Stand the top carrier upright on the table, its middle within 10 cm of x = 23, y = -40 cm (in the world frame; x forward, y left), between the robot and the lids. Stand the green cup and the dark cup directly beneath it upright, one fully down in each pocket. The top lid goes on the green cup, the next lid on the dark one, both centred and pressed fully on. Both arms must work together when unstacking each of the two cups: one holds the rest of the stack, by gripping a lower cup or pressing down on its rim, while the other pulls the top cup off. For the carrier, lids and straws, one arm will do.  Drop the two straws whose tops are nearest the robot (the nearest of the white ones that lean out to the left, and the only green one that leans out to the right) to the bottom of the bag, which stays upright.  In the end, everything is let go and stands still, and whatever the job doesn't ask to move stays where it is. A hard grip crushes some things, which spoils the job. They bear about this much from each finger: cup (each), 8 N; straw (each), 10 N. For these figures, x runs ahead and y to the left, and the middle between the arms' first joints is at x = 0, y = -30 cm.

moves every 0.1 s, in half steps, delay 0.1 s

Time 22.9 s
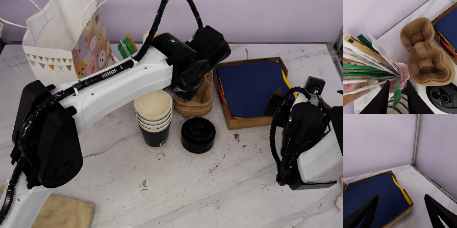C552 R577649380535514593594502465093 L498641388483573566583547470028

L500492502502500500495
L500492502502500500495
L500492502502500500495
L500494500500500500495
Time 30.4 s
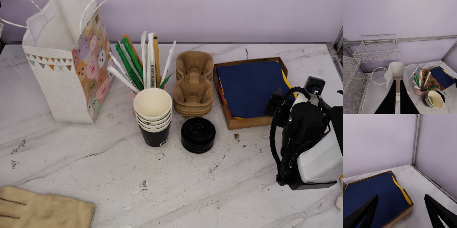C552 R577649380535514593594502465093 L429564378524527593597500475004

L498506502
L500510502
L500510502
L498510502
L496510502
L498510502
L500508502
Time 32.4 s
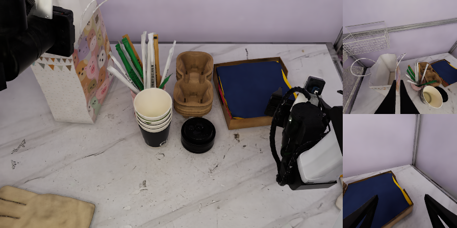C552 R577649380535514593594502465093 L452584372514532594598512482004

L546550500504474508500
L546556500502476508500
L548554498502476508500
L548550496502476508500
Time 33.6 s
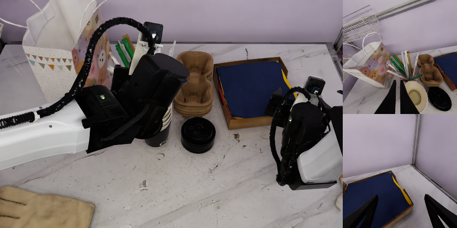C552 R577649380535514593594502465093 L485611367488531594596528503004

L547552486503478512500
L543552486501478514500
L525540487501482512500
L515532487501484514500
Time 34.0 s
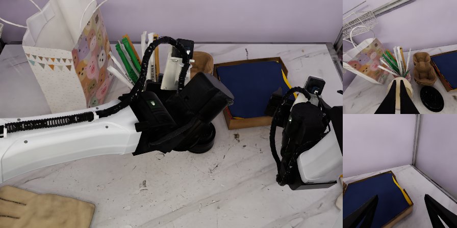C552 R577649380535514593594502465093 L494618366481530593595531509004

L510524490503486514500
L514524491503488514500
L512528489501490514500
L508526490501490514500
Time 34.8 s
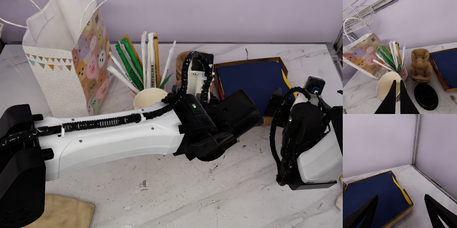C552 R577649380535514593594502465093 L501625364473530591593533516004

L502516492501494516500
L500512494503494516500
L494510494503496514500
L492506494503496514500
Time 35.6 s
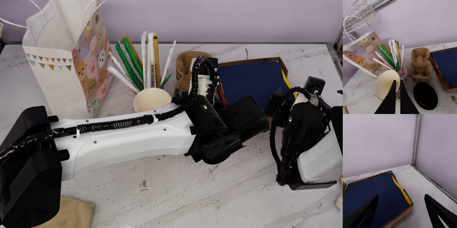C552 R577649380535514593594502465093 L502626364471529591592535518004

L498504496500498510500
hold
L496498498
hold
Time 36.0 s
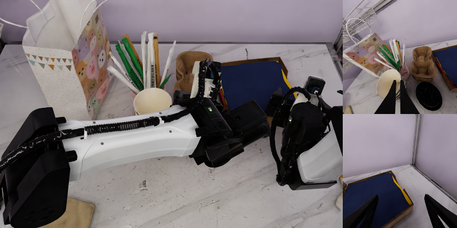C552 R577649380535514593594502465093 L502627363469527591590540519004

hold
hold
hold
L495502514484500497540
L489506527470498497540
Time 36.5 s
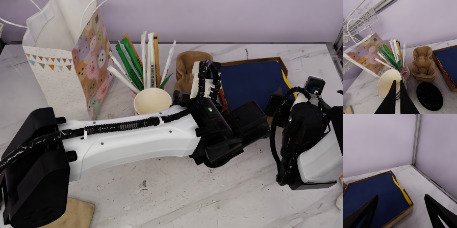C552 R577649380535514593594502465093 L501627363468527591590540519013

L488510537456498496521
L480526541446496499500
L474550543442498505500
L472564541440502507500
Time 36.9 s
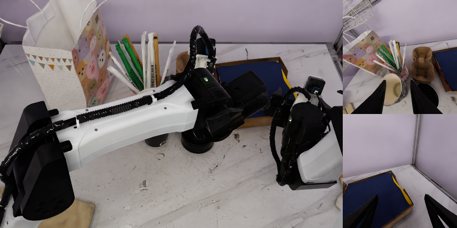C552 R577649380535514593594502465093 L500623371468543584592536517043

L479560523452504508500
L483556521466506506500
L489548519478506505500
L493546522484506503500
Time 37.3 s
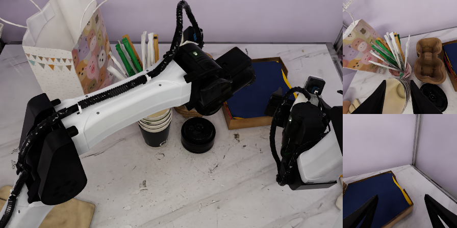C552 R577649380535514593594502465093 L496630376465555576590542511043

L499536516488506499500
L497532520492504498500
L497528520494504496500
L499522520494504496500
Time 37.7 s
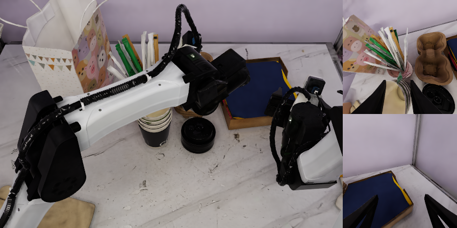C552 R577649380535514593594502465093 L495634378465556575589544509043

L499520518494504494500
L499514518496502494500
L497518518496502494500
L497516516496502494500
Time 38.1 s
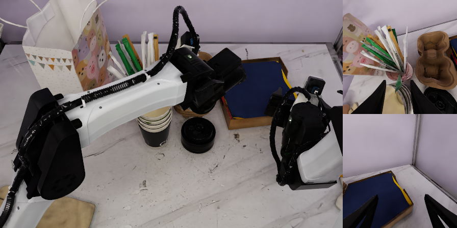C552 R577649380535514593594502465093 L494635380465557575590543509043

L499516512494504496500
L500510508496504496500
L502508506496504494500
L502508504496502494500
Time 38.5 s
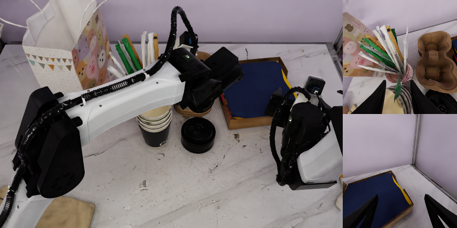C552 R577649380535514593594502465093 L494637382465557575589544509043

L502504504496502494500
L502500502496502494500
hold
hold
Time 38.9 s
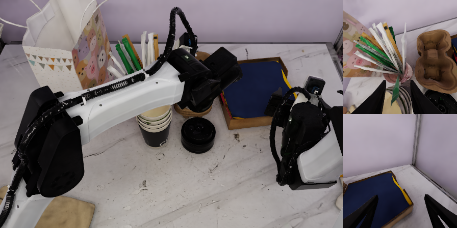C552 R577649380535514593594502465093 L494638382467559573590542507043

L500494500
L498494500
L498492500
L498492498
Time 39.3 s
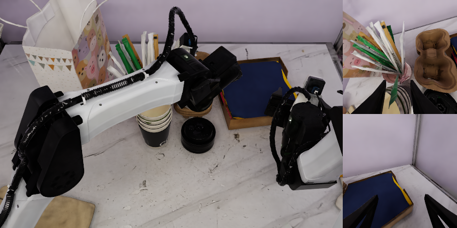C552 R577649380535514593594502465093 L494638382467560573591542506043

L498492498
L498492500
L498496500
hold
hold
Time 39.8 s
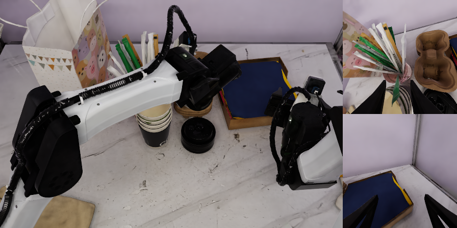C552 R577649380535514593594502465093 L494637382468560573591541507043

hold
L498500500500500502495
L498500500500500502495
L500500500500500502495
L500500500500500502495
L498500500500500502495
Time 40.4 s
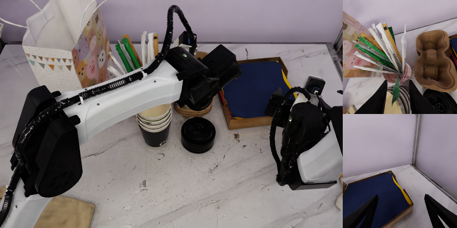C552 R577649380535514593594502465093 L494637382468560573591541507036

L498500500500500502495
L500500500502500502495
L500500500502500502495
L500500500502500502495
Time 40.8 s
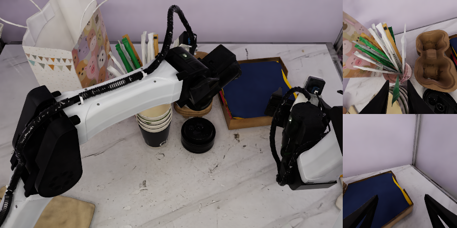C552 R577649380535514593594502465093 L494637382468560573591542506029

L500500500502498500495
L500500500502498500495
L500500500500500500495
L500500500500500500495
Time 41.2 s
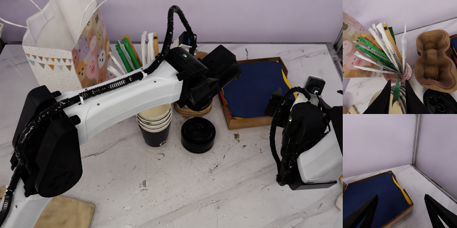C552 R577649380535514593594502465093 L494637382467559574590542507022

L500500500500500500495
L500500500500500500495
L500500500500500500495
L502500500500500500495
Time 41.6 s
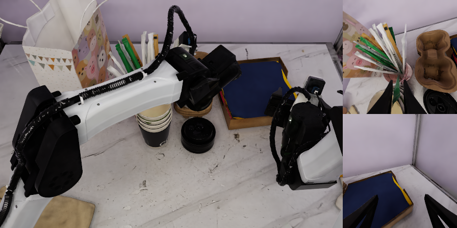C552 R577649380535514593594502465093 L494637382467559574590542507016

L500500500500500500495
L500500500500500500495
L500500500500500500495
hold
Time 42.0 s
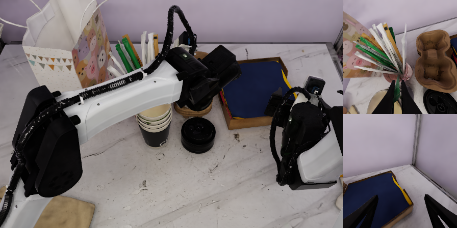C552 R577649380535514593594502465093 L494637382467559574590542507007

hold
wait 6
L510480496500502500500
L520460491500504500500
L527438487500508498500
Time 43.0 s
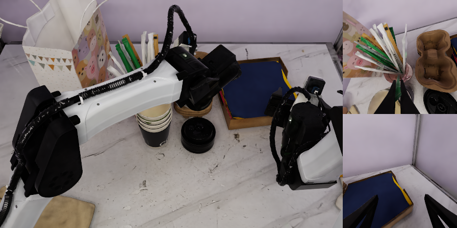C552 R577649380535514593594502465093 L494634382468559574591541507005

L529440485498510500500
L515452479494518498500
L501456480490524492500
L479448481489532483500
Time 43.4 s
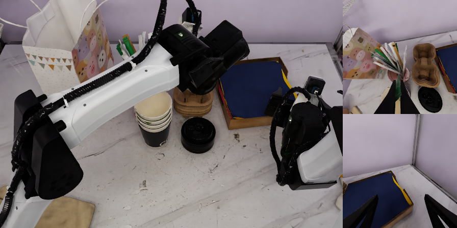C552 R577649380535514593594502465093 L496623380473559576592539503005

L477414485492538464500
L474390493498540452500
L480386501502542448500
L489400488502544456500
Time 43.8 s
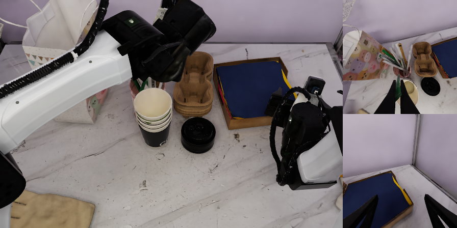C552 R577649380535514593594502465093 L487610377490563577596526491005

L495414476504546464500
L480418467511542471500
L460416462519538475500
L440410461527530477500
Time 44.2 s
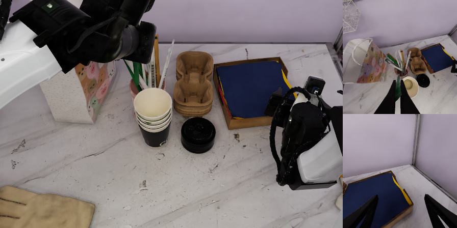C552 R577649380535514593594502465093 L477596372514560579596510475005

L430404463533526474500
L428402465537524474500
L428404467537524476500
L441414477533522480500
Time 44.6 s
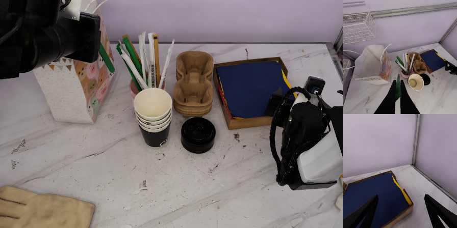C552 R577649380535514593594502465093 L458583365523546586596504472005

L453424484529522485500
L463436490525520487500
L488460497518520491500
L484466507516516493500
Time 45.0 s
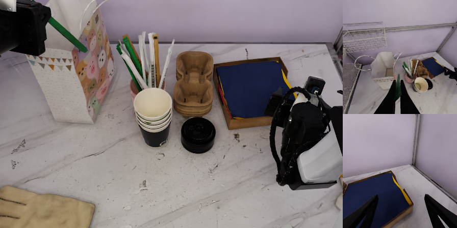C552 R577649380535514593594502465093 L446574362525535590596502473005

L473466519514514493500
L455466526514508493500
L473466519514510493500
L489466519514514495500
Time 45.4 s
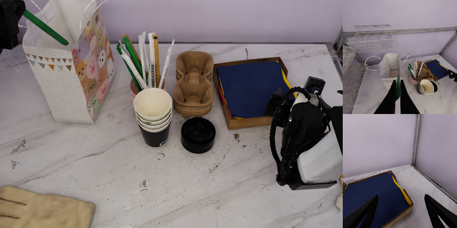C552 R577649380535514593594502465093 L435572365521533592597501477005

L495464520514512495500
L491464522514510497500
L493464524514508497500
L499466524514510497500
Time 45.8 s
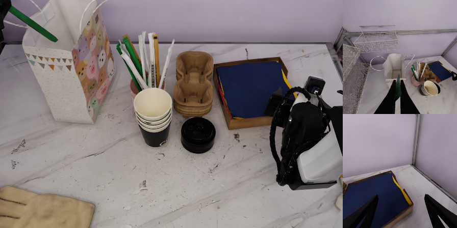C552 R577649380535514593594502465093 L430572367521533592598500478005

L501466522514510497500
L503464522514510497500
L505464520514510497500
L505464520514510499500
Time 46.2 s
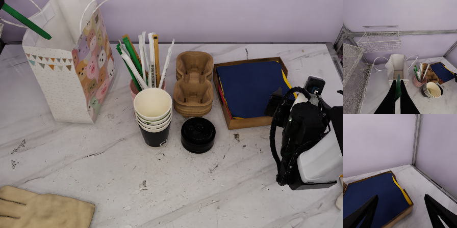C552 R577649380535514593594502465093 L427572368519533593598500480005

L503464520512510499500
L507466518512510499500
L513468515512512497500
L517474511512512497500
